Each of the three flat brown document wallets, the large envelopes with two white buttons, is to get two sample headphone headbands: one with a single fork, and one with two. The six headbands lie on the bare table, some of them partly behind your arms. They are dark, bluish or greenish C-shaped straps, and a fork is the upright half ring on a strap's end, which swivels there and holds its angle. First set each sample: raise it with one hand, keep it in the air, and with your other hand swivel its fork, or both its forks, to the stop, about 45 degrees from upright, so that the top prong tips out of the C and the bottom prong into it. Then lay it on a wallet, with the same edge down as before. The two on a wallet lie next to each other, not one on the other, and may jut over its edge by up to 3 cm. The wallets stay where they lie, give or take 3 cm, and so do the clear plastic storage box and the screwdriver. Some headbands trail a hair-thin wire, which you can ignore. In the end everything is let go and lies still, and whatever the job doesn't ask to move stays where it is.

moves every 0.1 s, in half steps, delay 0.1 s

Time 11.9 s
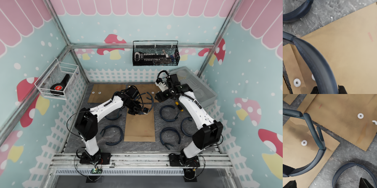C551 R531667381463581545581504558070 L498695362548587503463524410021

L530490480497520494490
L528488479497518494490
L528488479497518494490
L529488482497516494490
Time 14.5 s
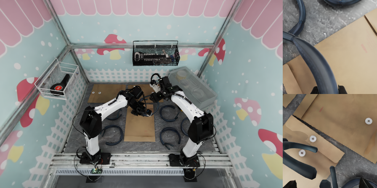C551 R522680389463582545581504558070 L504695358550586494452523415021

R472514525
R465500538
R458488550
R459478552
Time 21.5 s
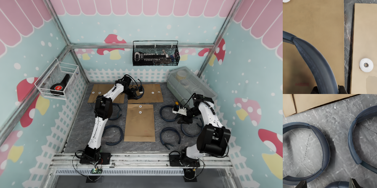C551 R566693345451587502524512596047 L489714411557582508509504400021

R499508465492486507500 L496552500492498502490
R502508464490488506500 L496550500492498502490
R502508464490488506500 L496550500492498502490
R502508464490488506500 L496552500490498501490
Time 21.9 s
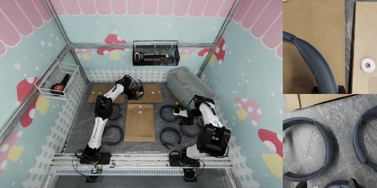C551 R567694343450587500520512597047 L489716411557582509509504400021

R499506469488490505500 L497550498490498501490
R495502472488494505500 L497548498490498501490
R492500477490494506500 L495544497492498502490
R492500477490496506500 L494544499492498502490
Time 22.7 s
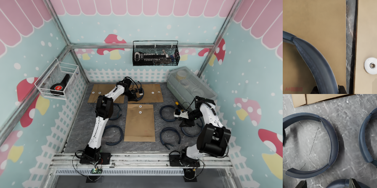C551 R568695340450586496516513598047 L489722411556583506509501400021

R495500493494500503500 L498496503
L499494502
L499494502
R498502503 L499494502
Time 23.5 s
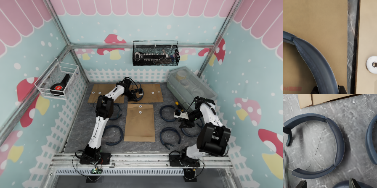C551 R567695339449585493515517597047 L488722411556583506510500401021

R500498504
R500498504
R500498504
R500498504
R500498504
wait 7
L500500500500500500522
L500500500500500500522
L500500500500500500519
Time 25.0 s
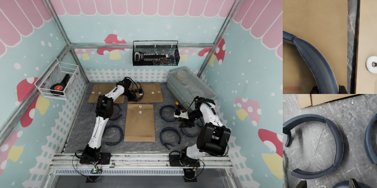C551 R567695339448585493515517597046 L488722411556583506510500401031

hold
hold
hold
R492514502 L495478504504500498500
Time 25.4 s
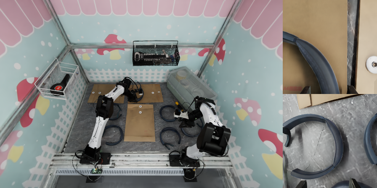C551 R567695339448585493515517597046 L488722411556583506510500401041

R484528505 L488456509506500497500
R475544507 L485430498506502497500
R468556505 L483402486506502497500
R474546506 L487398486509502496500
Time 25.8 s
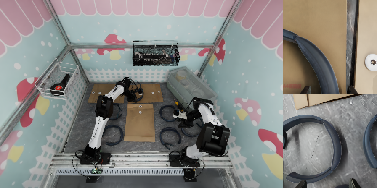C551 R565698340449586494515516597046 L487721410556583505510499401041

R480550511502500501500 L494390469509502496500
R481554517 L499400453504504498500
R480560514 L501420441
R480564511 L502428432496504500500
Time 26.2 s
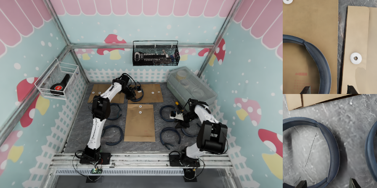C551 R562705342448585493515517597046 L486707407557582508510503401041

R479566509 L504432424495504502500
R480564507 L506434425495504502500
R475570504 L489440471
R473572503 L472456509496500502500
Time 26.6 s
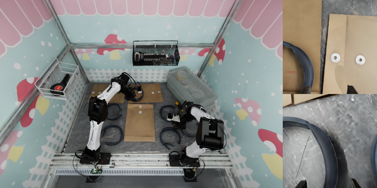C551 R559715343448585493515517597046 L487698398556582505507501400041

R475562500 L470472524
R485540503 L460496530494498503500
R492518507 L459522516489498503500
R495508504 L465524512489498503500
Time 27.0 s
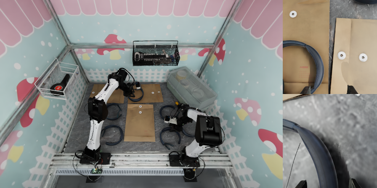C551 R556723343449586493515517597046 L483690403557582508509504400041

R493508496 L473516510493500501500
R493506492 L481506512
R494506490 L484504512
R496506491 L485508510
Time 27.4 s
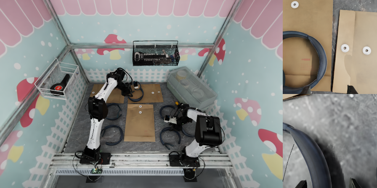C551 R556723344449586495516515598046 L479692405555583507510502401041

R498504492 L483510509
R498502496 L484512507494500499500
L487510506
L492510502
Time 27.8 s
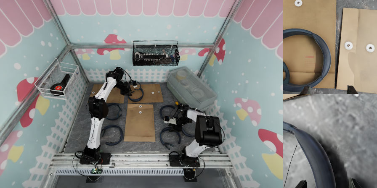C551 R556724343448585494515516598046 L477692407555583508510502401041

L496508500
L497508498
L498508499
L498510499
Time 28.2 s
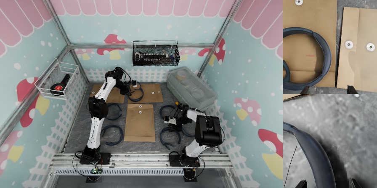C551 R556724343448585494515516598046 L476692407555583507510502401041

L497510501
L497508501
L497506501
hold
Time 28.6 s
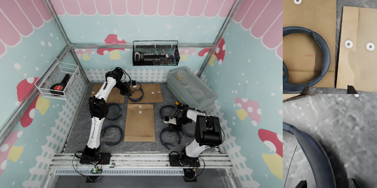C551 R556724343448585494515516598046 L476693408556583506510500400041

hold
hold
hold
R500500500500498500460
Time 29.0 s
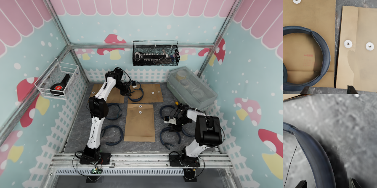C551 R556724343448585494515516598046 L476693407556583505510500400041

R500500500500498500460
R500500500500498500473
R502500505503500499481
R502500505502498501481
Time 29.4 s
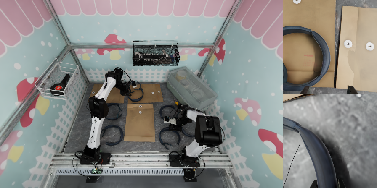C551 R555724342448585493515517597019 L476693407556583505510500400041

R502500505500498500481
R501474514505500498490 L501488494499488502529
R501450523510502499490 L501478489497478505529
R488426525509514496490 L500468484496470507516
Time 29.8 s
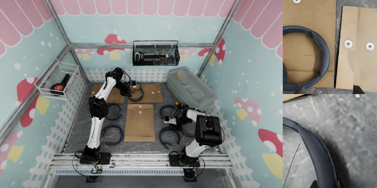C551 R555723343448585494515516598019 L476694407556583505511498401062

R476408518506526497490 L497448489502466508500
R476424505501526498490 L499444493506472506500
R471438507497538498490 L500444491505470507500
R465448512494546499490 L497454489502466508500
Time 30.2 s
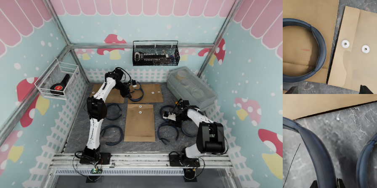C551 R552712348449586504522508597019 L475691405553584509524495403070

R457448531496554500490 L495460484501460510500
R460446551499560497490 L495456481501458510500
R463450573502566497490 L495448484504458509500
R462452587505568496490 L495446485506456510500
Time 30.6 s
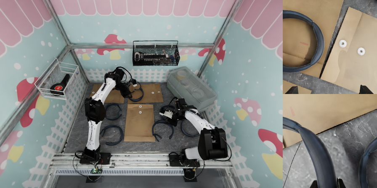C551 R544706349451586510541512590019 L476687401548587513538493408070

R479462573507554495490 L493460492505466507500
R481466579509554496490 L491466488505466507500
R478474584507556495490 L491466488505464507500
R465474595509560496490 L489464482504458509500
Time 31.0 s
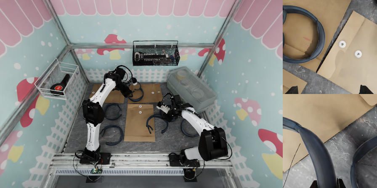C551 R539702356455587520559511580019 L476683399543588519550494414070

R461470602512564495490 L493454480507458508500
R463466606514568496490 L490452478508456507500
R465466607516570495490 L487454479508454507500
R467466608518570496490 L484458479507454508500
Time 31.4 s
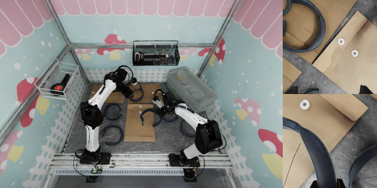C551 R530701368466589530578509562019 L476680394536590524565494424070

R469466604518570496490 L486460480507454508500
R483468582517554498490 L486470485508464507500
R485468574519552499490 L481474480505466507500
R489470568519548499490 L480476482505466507500
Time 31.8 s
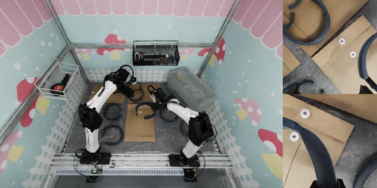C551 R524699378477589539591506541019 L476676391529591529577496436070

R484470569519546499490 L482474483506468506500
R489472556517536498490 L484476484506474506500
R497474549515532497490 L484478488507482504500
R499474546515530497490 L483480493507486504500
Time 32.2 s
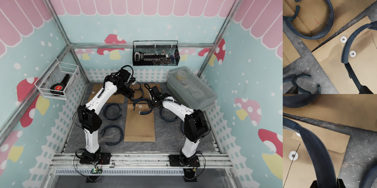C551 R520699384484588544596504526019 L476675389525592531583497445070

R496474544514528499490 L487484495507490504500
R495476541514526499490 L487484495507492504500
R497476537514524499490 L489482496507494504500
R499474538515524497490 L489484496507494504500
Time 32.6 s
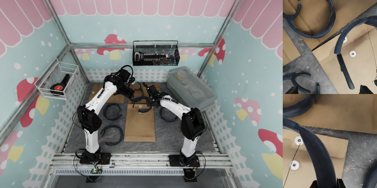C551 R518698387489588546598503518019 L475675389524592532584497447070

R498476540515524497490 L491484495508494502500
R500476537515520497490 L495488497506496501500
R503476531513516498490 L498494503
R507476525513514498490 L502498508
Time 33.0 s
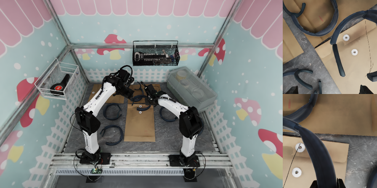C551 R517698390492587548599503512019 L474672387521591535586499448070

R507476525513512498490 L502502508
R507478525513510498490 L503502506
R505476524514508499490 L504502505
R503480523513508498490 L502504504
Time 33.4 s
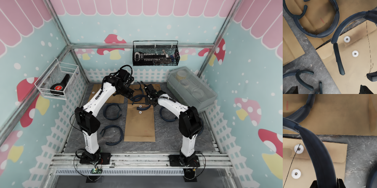C551 R517697390494587549600502509019 L474672388521591536586500449070

R502484517510506499490 L502504501
R499488513509504500490 L502504501
R498494508 L502504501
L500504500
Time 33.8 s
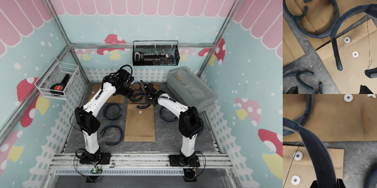C551 R518695393496585553600501506019 L474672388522591536586500449070

L500504500
R499504497 L500504500
R500504496 L500504500
R500504496 L499504502
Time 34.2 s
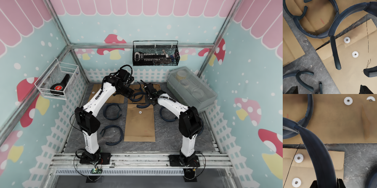C551 R517695393496584554600501506019 L474672388521591536586500449070

R502504497 L499504502
R502504497 L499504502
R502504497
R502504497
R502504497
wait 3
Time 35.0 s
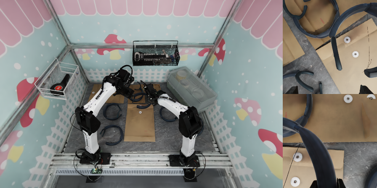C551 R518696393496584553600501506019 L474672389521591536586500449070

R498496499
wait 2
L507526511
L515552522
L521572532
L522586538
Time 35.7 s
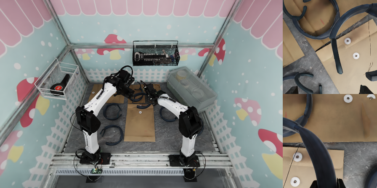C551 R518696393496584553600501506019 L475676390521591536586500449070

L526584543
L525576542
L521554535506500497500
L517536526506500497500
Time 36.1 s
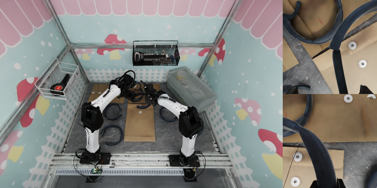C551 R518696393496584553600501506019 L477690395520592534586500449070

L492516530
L470506536
L455504543
L445502552
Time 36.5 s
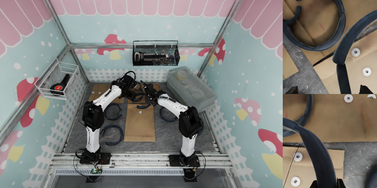C551 R518696393496585553600501506019 L477693399521591535586500449070

L444494553
L432498555
L443504536499500506500
R505500496 L458506522499500506500
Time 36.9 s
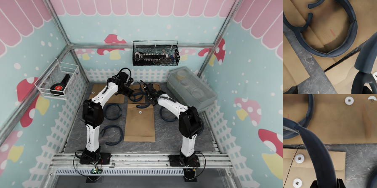C551 R517695394495584555600502506019 L472692406526590535585496447070

R507502492495498497490 L477494496501496510500
R507504492495498497490 L492480473501494510500
R507502495 L492478473501492510500
R506500497 L484446468505492507500
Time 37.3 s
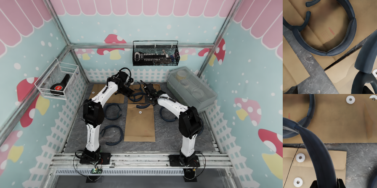C551 R517696393495584553600502506019 L472692405525591533584497445070

R502496504 L471412463505492503500
R501494507 L467382456506494501500
R499492511 L467366453507494499500
R496490511505502503490 L473396462505496498500
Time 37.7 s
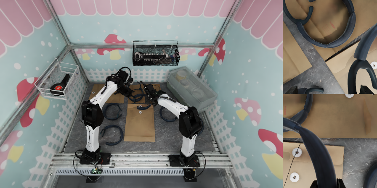C551 R518696391496586551600500507019 L470684401521592534585500447070

R494492510505502503490 L476440466
R494492510505502503490 L480476475
R497494510 L483488481
R498496508 L486486488
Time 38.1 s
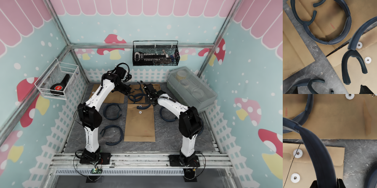C551 R517696392496585552600501507019 L468676398522591536585501447070

R499498506 L488484489
R500498504 L491484492
L492484493
L496486495
